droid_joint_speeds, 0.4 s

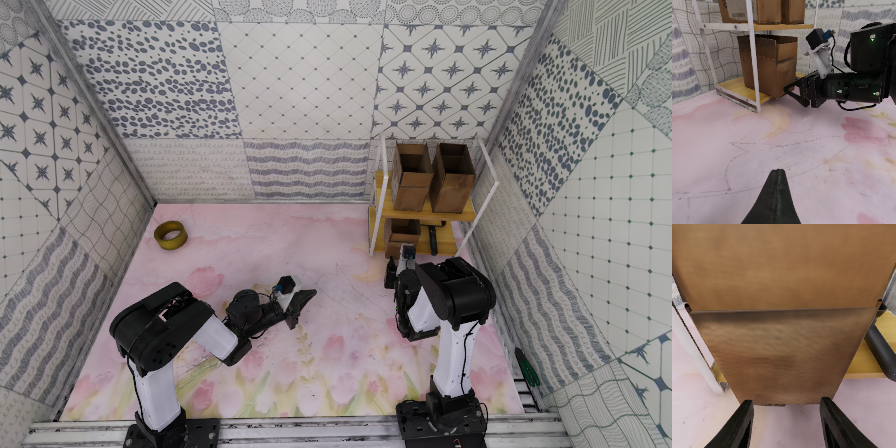R joints 9 112 21 77 16 4, 408 -285 66, 96 -13 -24, -13 -99 0, 47. L joints -40 109 26 76 21 4, 288 -16 114, 48 -87 -10, -88 -48 0, 0. Camera -133 -28 888, 64 -7 -76, -7 -100 2

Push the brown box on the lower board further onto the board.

[-0.07, 0.10, 0.33, -0.27, -0.10, -0.01, 0.50, 0.00, 0.00, 0.00, 0.00, 0.00, 0.00, 1.00]
